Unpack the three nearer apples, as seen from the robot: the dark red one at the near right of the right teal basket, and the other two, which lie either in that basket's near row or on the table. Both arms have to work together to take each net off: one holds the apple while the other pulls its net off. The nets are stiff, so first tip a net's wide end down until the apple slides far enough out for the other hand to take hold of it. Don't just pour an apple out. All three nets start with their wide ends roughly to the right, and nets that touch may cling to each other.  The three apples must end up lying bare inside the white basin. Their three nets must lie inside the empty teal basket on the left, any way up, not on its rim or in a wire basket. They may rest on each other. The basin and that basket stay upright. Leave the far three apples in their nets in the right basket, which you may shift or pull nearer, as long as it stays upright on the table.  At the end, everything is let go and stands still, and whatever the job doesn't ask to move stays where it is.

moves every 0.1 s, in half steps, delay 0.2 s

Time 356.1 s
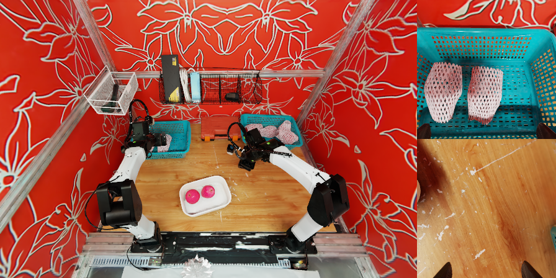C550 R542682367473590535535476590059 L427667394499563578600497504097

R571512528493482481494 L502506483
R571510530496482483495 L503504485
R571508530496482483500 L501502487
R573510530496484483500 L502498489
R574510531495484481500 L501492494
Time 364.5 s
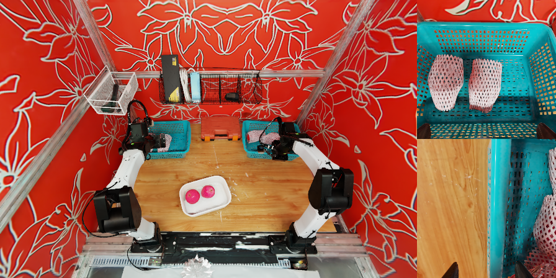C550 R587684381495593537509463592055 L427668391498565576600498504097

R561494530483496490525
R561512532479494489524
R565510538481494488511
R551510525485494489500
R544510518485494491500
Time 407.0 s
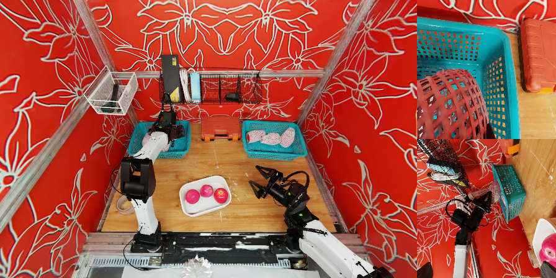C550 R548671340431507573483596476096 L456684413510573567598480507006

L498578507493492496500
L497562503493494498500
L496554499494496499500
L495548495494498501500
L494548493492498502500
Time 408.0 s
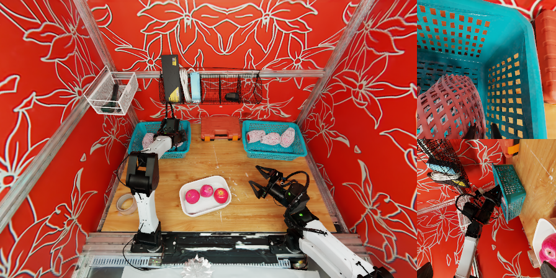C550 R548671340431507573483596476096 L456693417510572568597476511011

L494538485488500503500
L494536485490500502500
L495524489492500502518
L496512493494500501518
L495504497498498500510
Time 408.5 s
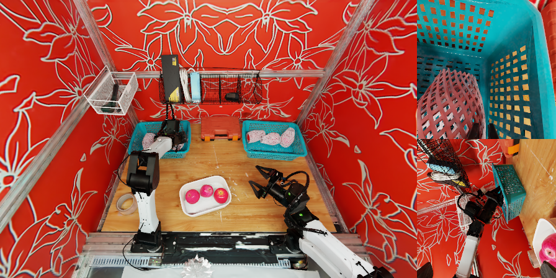C550 R548671340431506573483596476096 L456697415510575566597477511018

hold
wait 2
L499492496
L499486494
L499462488
L498438484
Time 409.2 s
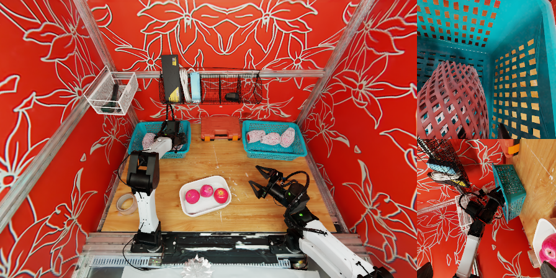C550 R548671340431506573483596476096 L455698415509576565597478512028

L498406482505504503500
L498374484511506503500
L497356480515508504515
L496358468514508505515
L495382462509506504508
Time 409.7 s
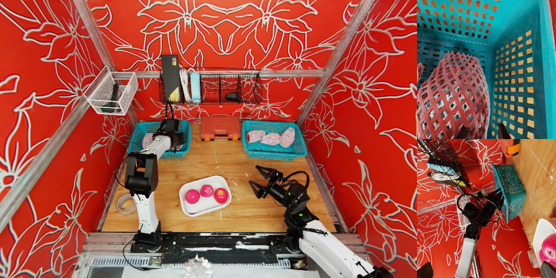C550 R548671340431506573483596476096 L455690411509577563597479512035

L495394454507506504528
L493400446507504502528
L492400442507502502515
L494412452506502501500
L495422456506502501528
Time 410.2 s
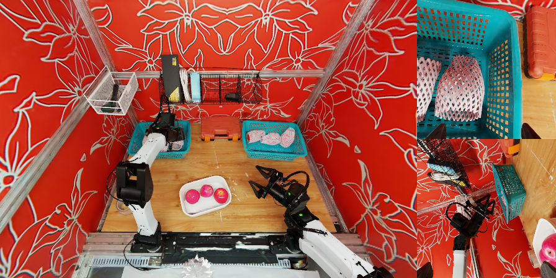C550 R548671340431506573483596476096 L453674402509576564598480509070

L497434462504502501528
L495434464506502501514
L497430470508502500500
L498430476510502500500
L499434480510502500500
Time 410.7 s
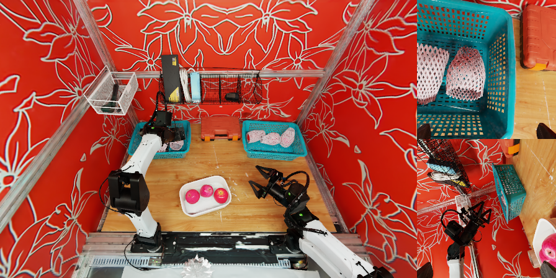C550 R548671340431506573483596476096 L452668395509578562598481510097

L498440482510502500500
L498442484510502500500
L498440484512502499500
L498438484512502499500
L499442488512502499500
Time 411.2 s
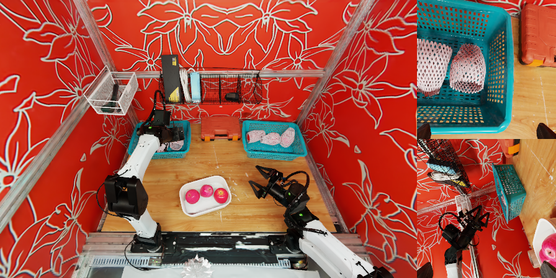C550 R548671340431506573483596476096 L452665392509578562598481510097

L500446492512502499500
L501452496512502499500
L501454498512502499500
L501452498512502499500
L501452498512502499500
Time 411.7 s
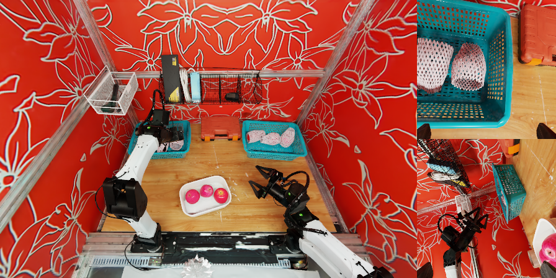C550 R548671340431506573483596476096 L452663391509578562598481510097

L501458498512502499500
L501472498508502500500
L502490500
L503502503
L503506503
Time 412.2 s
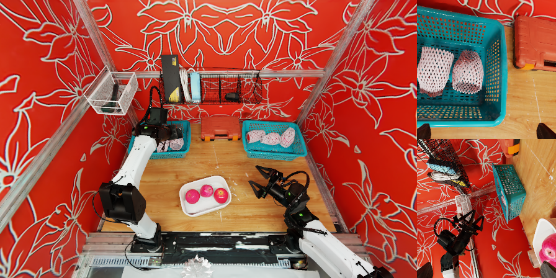C550 R548671340431506573483596476096 L452656390509574566598480508097

L503506503
L503506503
L503506503
L503506503
L501506504
L501506504
L501506504
L501504504
L500504502
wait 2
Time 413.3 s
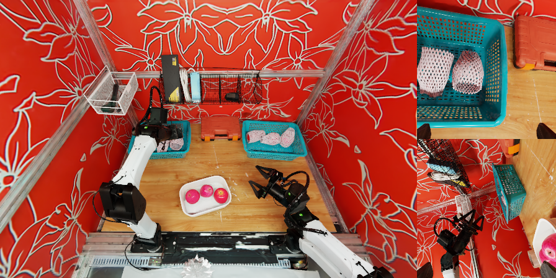C550 R548671340431506573483596476096 L452657390509575566598481508097

hold
hold
hold
hold
hold
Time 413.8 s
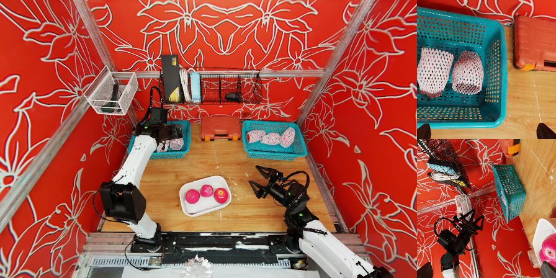C550 R548671340431506573483596476096 L452657391509574566598480508097

hold
hold
hold
hold
hold
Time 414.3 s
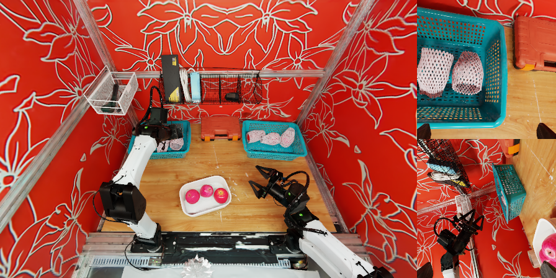C550 R548671340431506573483596476096 L452657391509574566598480508097

hold
hold
hold
hold
hold
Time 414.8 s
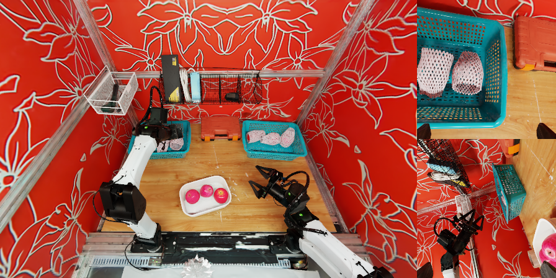C550 R548671340431506573483596476096 L452657391509574566598480508097

done
